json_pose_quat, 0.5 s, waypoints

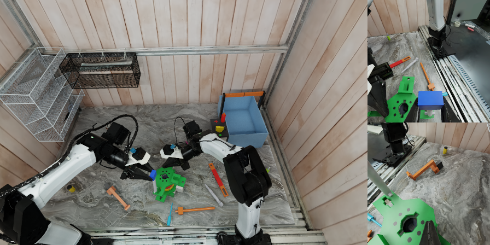R 276 -6 141, -27 85 -45, 95 32 3, 0. L 191 33 241, -33 -84 -43, -94 33 7, 26. Camera -115 -96 903, 63 1 -78, -2 -100 -3
{"right": {"position": [0.276, -0.006, 0.141], "rotation": [0.418, -0.490, -0.696, -0.317], "gripper": 0.000}, "left": {"position": [0.191, 0.033, 0.241], "rotation": [0.452, 0.506, -0.678, 0.283], "gripper": 0.026}}

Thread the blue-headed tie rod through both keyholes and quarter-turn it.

{"right": {"position": [0.269, -0.002, 0.134], "rotation": [0.445, -0.485, -0.684, -0.315]}, "left": {"position": [0.190, 0.028, 0.256], "rotation": [0.449, 0.478, -0.687, 0.312], "gripper": 0.000}}
